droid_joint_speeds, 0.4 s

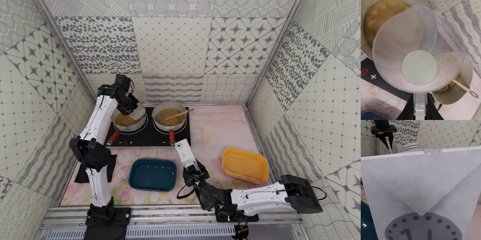R joints 87 57 16 40 68 -15, 172 -79 224, 95 31 -2, 31 -91 27, 50. L joints -11 118 132 -76 -2 -55, 474 217 253, 46 -8 -89, 60 -71 37, 13. Camera -127 -21 890, 63 -2 -78, -2 -100 1

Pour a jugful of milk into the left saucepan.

[0.00, 0.00, 0.00, 0.00, 0.00, 0.00, 0.93, -0.48, -0.68, -0.73, -0.06, -0.02, 0.26, 1.00]
